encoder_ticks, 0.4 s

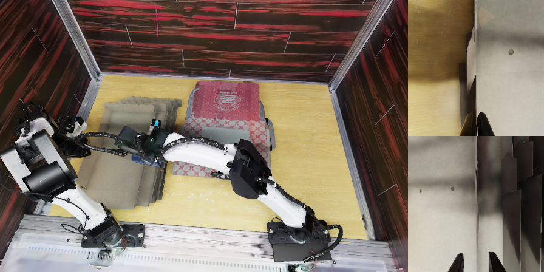R joints 68 135 124 -54 17 74, 245 200 116, 42 28 -86, -8 -94 -34, 25. L joints 34 98 65 -53 18 36, 284 438 71, 22 -23 -95, -6 -97 23, 2. Camera -173 2 889, 54 0 -84, -2 -100 -1
2825,3580,3460,1437,2245,2889,25,2439,3165,2788,1441,2254,2456,2

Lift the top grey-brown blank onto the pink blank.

2812,3623,3455,1489,2243,2871,27,2439,3165,2788,1441,2254,2456,0
